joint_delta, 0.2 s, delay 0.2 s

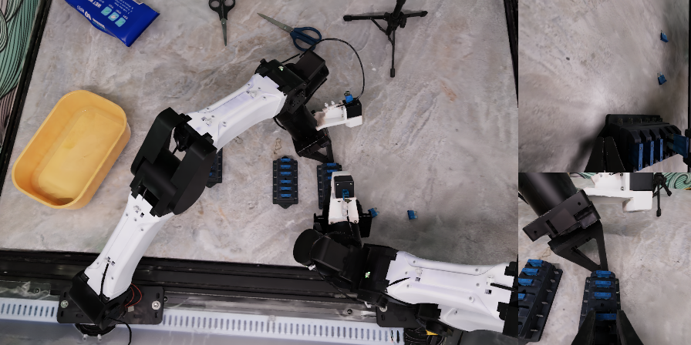R joints 70 78 18 5 57 46, 214 -130 58, 90 1 -44, 4 -100 6, 17. L joints -42 145 118 -57 44 28, 296 -121 19, -40 -57 -72, -82 -12 56, 0. Camera -2 -5 845, 31 3 -95, 1 -100 -3

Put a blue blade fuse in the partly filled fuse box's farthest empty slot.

R497496501540523491485 L503517489496467500500
